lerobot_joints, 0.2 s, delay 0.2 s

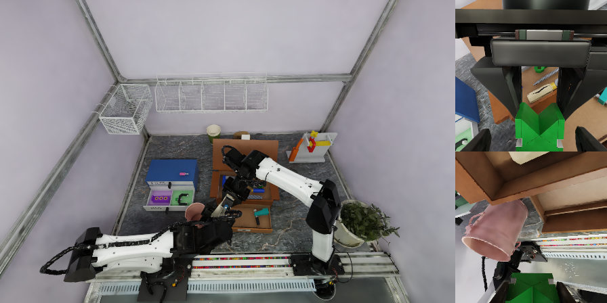R joints 48 111 102 -72 -30 78, 205 54 171, -28 45 -85, -50 -82 -27, 40. L joints -79 57 36 -22 -51 -17, 175 73 187, 84 -31 -44, -46 -84 -27, 74. Camera -115 52 888, 63 0 -77, -1 -100 -1
{"right_j1.pos": 48.4, "right_j2.pos": 110.9, "right_j3.pos": 102.4, "right_j4.pos": -71.9, "right_j5.pos": -30.0, "right_j6.pos": 77.5, "right_grip.pos": 43, "left_j1.pos": -78.9, "left_j2.pos": 56.5, "left_j3.pos": 35.9, "left_j4.pos": -21.6, "left_j5.pos": -51.2, "left_j6.pos": -16.7, "left_grip.pos": 80}

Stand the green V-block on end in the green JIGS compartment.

{"right_j1.pos": 48.4, "right_j2.pos": 110.9, "right_j3.pos": 102.4, "right_j4.pos": -71.9, "right_j5.pos": -30.0, "right_j6.pos": 77.5, "right_grip.pos": 0, "left_j1.pos": -77.6, "left_j2.pos": 56.9, "left_j3.pos": 34.5, "left_j4.pos": -18.6, "left_j5.pos": -48.6, "left_j6.pos": -15.2, "left_grip.pos": 80}
